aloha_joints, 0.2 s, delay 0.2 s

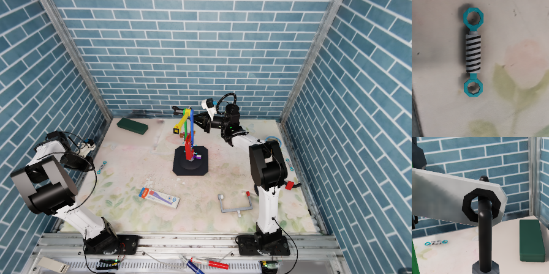R joints 17 118 83 38 -63 8, 463 -8 276, 17 98 3, 98 -17 -10, 10. L joints 35 100 74 -53 10 43, 308 486 95, 25 -4 -97, -15 -99 0, 32. Camera -151 -63 861, 65 -1 -76, 0 -100 1
[0.619, 1.738, 1.285, -0.924, 0.176, 0.749, 0.34, 0.292, 2.054, 1.456, 0.655, -1.104, 0.142, 0.11]

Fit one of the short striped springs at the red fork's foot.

[0.603, 1.723, 1.245, -0.831, 0.252, 0.762, 0.35, 0.291, 2.054, 1.456, 0.655, -1.104, 0.142, 0.25]
